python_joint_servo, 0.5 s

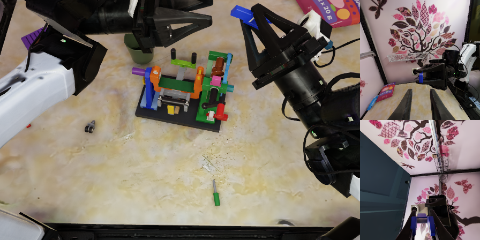R joints 31 64 36 49 -7 106, 305 -91 381, 72 59 36, 14 39 -91, 24. L joints -25 94 72 44 68 -14, 310 -14 391, -7 -99 13, -99 6 -13, 30. Camera -2 12 712, 41 1 -91, 1 -100 -1
right.servo_j([0.539, 1.116, 0.627, 0.863, -0.127, 1.851])
right.gripper.move(0.024)
left.servo_j([-0.438, 1.646, 1.264, 0.765, 1.190, -0.240])
left.gripper.move(0.030)

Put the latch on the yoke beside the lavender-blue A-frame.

right.servo_j([0.539, 1.112, 0.641, 0.847, -0.136, 1.856])
right.gripper.move(0.000)
left.servo_j([-0.438, 1.646, 1.262, 0.765, 1.190, -0.240])
left.gripper.move(0.031)
